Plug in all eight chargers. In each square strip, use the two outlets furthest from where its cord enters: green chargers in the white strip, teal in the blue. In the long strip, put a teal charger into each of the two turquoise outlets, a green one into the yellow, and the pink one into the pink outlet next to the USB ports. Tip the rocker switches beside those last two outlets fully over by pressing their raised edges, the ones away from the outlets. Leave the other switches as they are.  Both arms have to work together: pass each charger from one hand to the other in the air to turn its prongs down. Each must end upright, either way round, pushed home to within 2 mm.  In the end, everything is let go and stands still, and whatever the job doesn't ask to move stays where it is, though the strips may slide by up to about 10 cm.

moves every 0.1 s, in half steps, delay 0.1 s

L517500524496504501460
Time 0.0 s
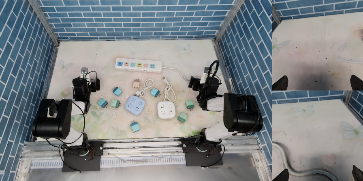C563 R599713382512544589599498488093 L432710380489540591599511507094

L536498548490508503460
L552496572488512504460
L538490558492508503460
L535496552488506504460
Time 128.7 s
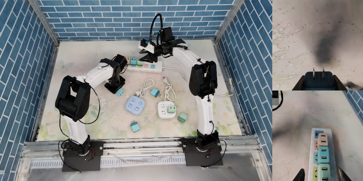C563 R509696409418555512506488599047 L475717362503600504566495575040

R502382423547472508500 L559442486498512472490
R502380421551470505500 L562442482498514470490
R505384419553468505500 L564442480496514470490
R509392414551468503500 L564442478496514468490
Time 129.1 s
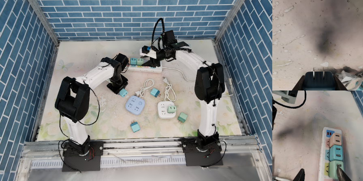C563 R512694397419558508495479598047 L481714359513599499568492573040

R504398439545474508500 L551448485499512474490
R504402439543474506500 L551448485499512474490
R505408433545474506500 L552446481498512472490
R509412416545472504500 L562444478498514470490
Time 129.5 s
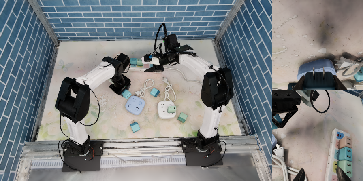C563 R514692385421562505483470594047 L486712355522597492570490571040

R502406435541476507500 L552448483501512474490
R500404439543474508500 L552446483498512472490
R504412435543474506500 L554444483498512470490
R511424416541472503500 L560440480496512468490
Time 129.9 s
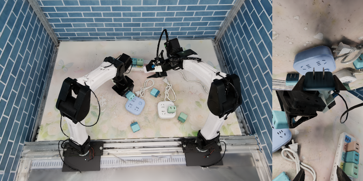C563 R517690374424565504471462588047 L492709351530594486572487569040

R504420437537476507500 L552448483499512474490
R504418439539476507500 L554448481498512472490
R506424435539474507500 L553450477496512472490
R509432418539472503500 L559448474494512469490
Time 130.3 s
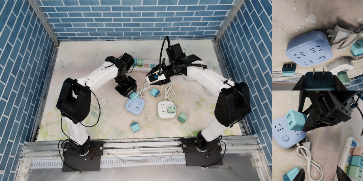C563 R520689363428569502460456580047 L498706348538590480573484567040

R504428437535476507500 L552452481496512472490
R504428437537478507500 L554452481494512471490
R505434433537476505500 L556452479494512471490
R508438422537474505500 L559454474492512469490
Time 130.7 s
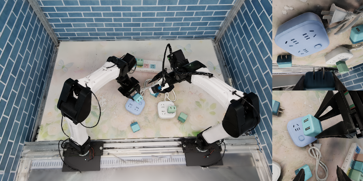C563 R523688351432573501449452571047 L503702345546585475574480565040

R503434443531478508500 L550460479493512475490
R502436455530482510500 L550462481493510475490
R499442460528484511500 L548464484493510475490
R500444458526484511500 L546466482493510475490
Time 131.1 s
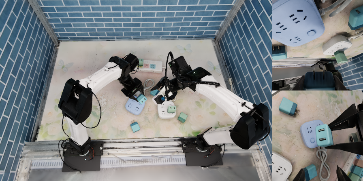C563 R525687341436577501440449562047 L508699341552580469574477563040

R497440462526486511500 L544468484495510476490
R496440472524488513500 L541468489497508478490
R493442477520488516500 L539468491497508478490
R493444481518490516500 L537468493499508478490
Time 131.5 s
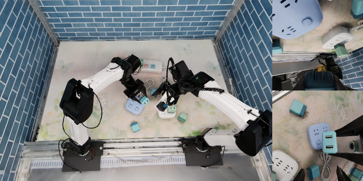C563 R527687335439579501435449556047 L512698338555575464574475562040

R490442483518490516500 L537470493499508480490
R490442483518490518500 L537470493499508480490
R490442483518492518500 L537470493499508480490
R490442487516492518500 L534472498500506482490
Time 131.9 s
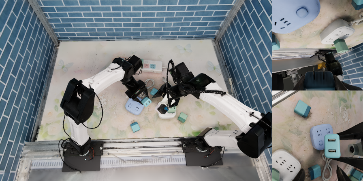C563 R527687333440580501433449554047 L514697336557572461575474561040

R487442492516492518500 L528474500502504484490
R485442496515494520500 L525476503502504486490
R483442496515494520500 L523476503502504486490
R483442496515494520500 L523478503502504488490
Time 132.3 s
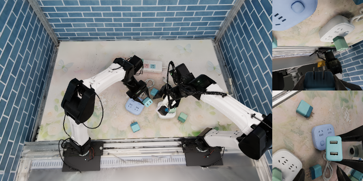C563 R528688332441581501432449553047 L515696336558570459575473561040

R483442496515494520500 L523478503502504488490
R486446498513494521500 L518482502503504490490
R484456502510496517500 L510488501503502492490
R484468504506496513500 L504494501
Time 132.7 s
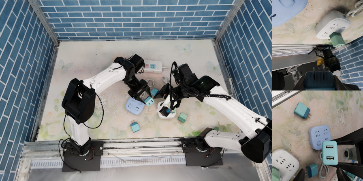C563 R528683331438578504433444550047 L518694336561568459574470560040

R489480506505498507500
R494488503
R498496502
hold
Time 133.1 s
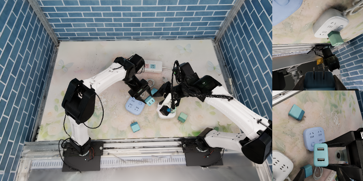C563 R526680332434575505435440547047 L518693336562567459574468560040

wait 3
R488514502
R478526501500500502500
R478528503
R483540506
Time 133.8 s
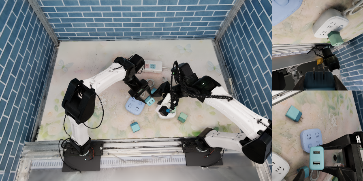C563 R523680331432573505436438544047 L518693336562567459574468559040

R485544506495506495500
R485546506493506495500
R489546506495506493500
R493544509495508493500
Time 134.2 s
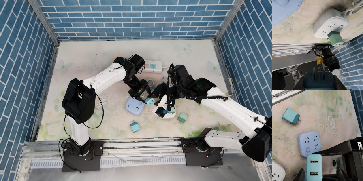C563 R520682331431572504436436544047 L518693336562567459574468560040

R495542509495508493500
R495544509495508493500
R497540508497506492500
R497538508497506492500
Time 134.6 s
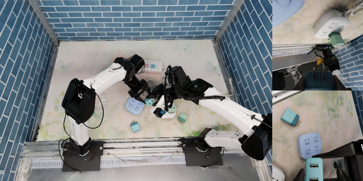C563 R518684331431572504436437544047 L518694336561568459574469560040

R499534508497506492500
R501532508497506492500
R503532508497506494500
R505530505497506494500
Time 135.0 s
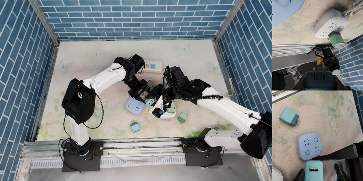C563 R517685332431573504436437544048 L518694336561568459574469560040

R505530505497506492500
R506528503495506493500
R506528503495506493500
R506526503495506493500
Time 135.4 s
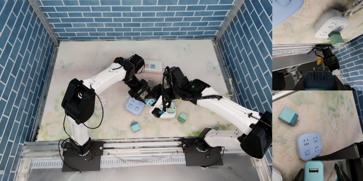C563 R517686332431573505436437544048 L518694336561568459574468559040

R506518501497504494500
R504510501
hold
hold
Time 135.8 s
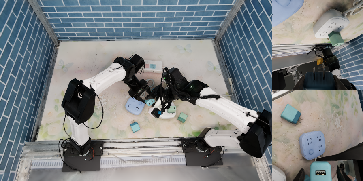C563 R518689332434575505435440547048 L518694336562568459574468559040

hold
hold
R500498500500500500460
R500498500500500500460
R500498500500500500473
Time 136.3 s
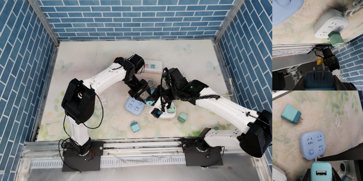C563 R518689332434575505435440547027 L518694336562568459574468559040

R500498500500500500476
R500498500500500500476
R500498500500500500476
L500500500500500500521
L500500500500500500521
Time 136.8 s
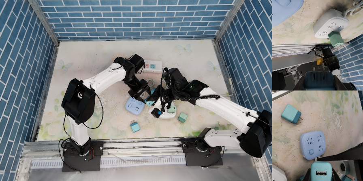C563 R518689332434575505435440547026 L518694336562568459574468559040

L500500500500500500520
hold
hold
hold
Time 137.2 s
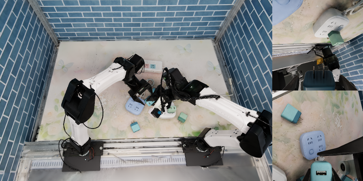C563 R518689332434575505435440547026 L518693336562567459574468560060

hold
R501492494 L481484513
R505486489 L461464527
R505486489 L463464525
R516474514494508503490 L449464527508502501500
R527464539490516503490 L438472516515506504500
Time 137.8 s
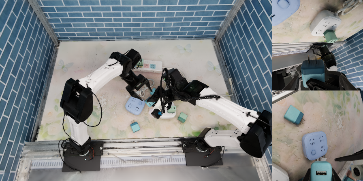C563 R519690331435576504434441548026 L515688340564567462573465559060

R533460564484522504490 L433472515523510505487
R530466577478524503490 L432470521533510504487
R527476571474520503490 L438474518535512504492
R523484568472520504490 L446484515533512506500
